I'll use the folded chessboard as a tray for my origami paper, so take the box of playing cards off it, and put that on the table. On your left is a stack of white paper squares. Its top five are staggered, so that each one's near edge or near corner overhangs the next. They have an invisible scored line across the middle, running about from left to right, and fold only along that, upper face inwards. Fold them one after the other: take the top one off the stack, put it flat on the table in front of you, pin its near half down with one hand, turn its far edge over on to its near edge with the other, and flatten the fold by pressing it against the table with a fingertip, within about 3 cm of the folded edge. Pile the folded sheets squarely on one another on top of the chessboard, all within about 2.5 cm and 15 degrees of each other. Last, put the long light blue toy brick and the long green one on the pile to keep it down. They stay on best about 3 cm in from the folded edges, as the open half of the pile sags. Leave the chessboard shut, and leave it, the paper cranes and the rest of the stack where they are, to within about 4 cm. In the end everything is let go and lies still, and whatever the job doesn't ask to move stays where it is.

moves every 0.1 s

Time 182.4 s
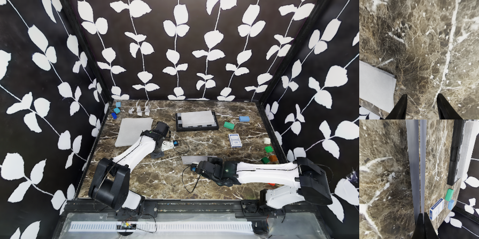C552 R546696333500572569501431572001 L471700348490596528525529408048

R520456538511500494499 L474492493498503501519
R514451543513499497499 L472491492498502500536
R507449547514498498499 L475491491498503500535
R504450550514498498499 L477491491498503499519
R502456541513499498499 L484493492498503499500
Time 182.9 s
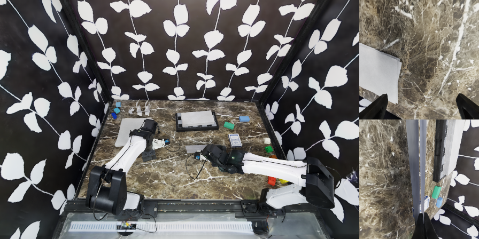C552 R550688347502569573498427569001 L459697348489595527526530408092

R501458542513499498499 L493495492498504499500
R501461544513499498499 L500497494499504499500
R503462552513500497499 L502497495499503498500
R503464542512501498499 L501497496
R500465542512500498499 L501497496
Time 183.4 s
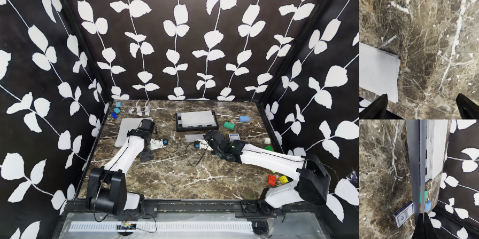C552 R549682360500565576496424565001 L458697348489596526523528407092

R500467545511500498499 L501496496
R502467554512501498499 L501496497
R503469543511502499499 L501498497
R501471542511502499499
R500473545510502499499
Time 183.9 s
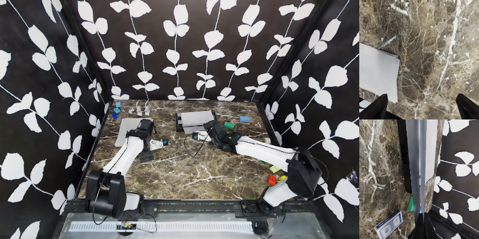C552 R547681372499563578494422562001 L458696347491596526523528407092

R500474554510502499499
R504474545510503499499
R503474543510502498499
R501474545510502498499
R501476553510503499499
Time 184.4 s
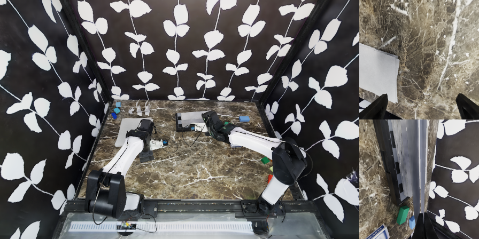C552 R544682388498561579494421561001 L458696347491596526523528407092

R505477545510504499499
R506479544509504498499
R504480542509503498499
R504480544510503498499
R508487534509504498499
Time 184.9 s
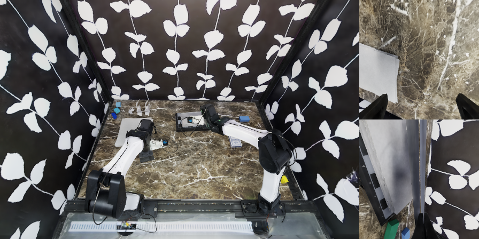C552 R542685402497560580494420560001 L458696347491596526523528407092

R509490525508504498499
R509490519508504498499
R509488517509504498499
R511486515509505498499
R512487513508505498499
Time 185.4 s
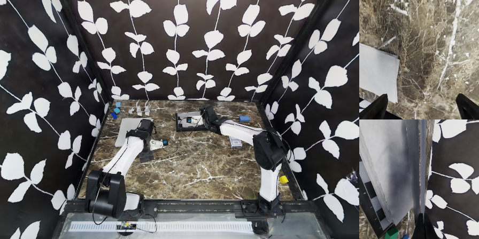C552 R540689405496559581494419559001 L458696347491596526523528407092

R514491511507505497499
R515494510506505497499
R515496510506505496499
R515493510506506496499
R514489510507506497499
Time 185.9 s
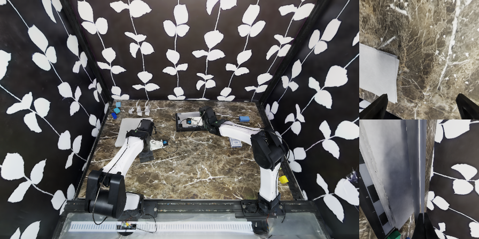C552 R540692405496559581494419558001 L458696346491596526523527407092

R515486510507506497499
R515485509507506497499
R515484509506506497499
R515484509506506496499
R514485508506505496499
